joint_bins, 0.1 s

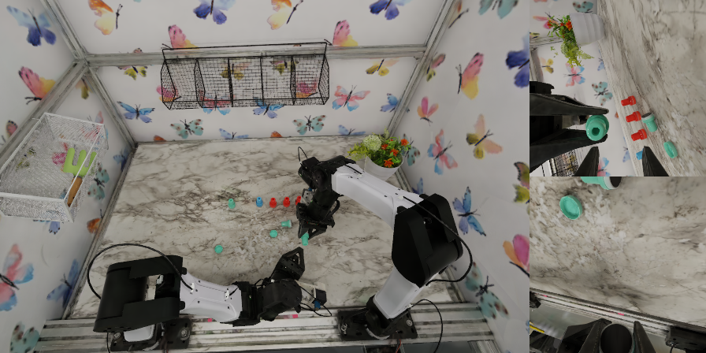R joints 26 99 75 -74 -21 27, 223 -128 117, -26 29 -92, -9 -96 -28, 25. L joints -84 105 43 33 -48 75, 162 -98 105, 80 -52 -31, -19 28 -94, 38. Camera -101 -6 808, 62 -1 -78, -4 -100 -1

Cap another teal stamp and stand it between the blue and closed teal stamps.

128 128 128 128 128 128 0 129 129 128 132 130 132 102
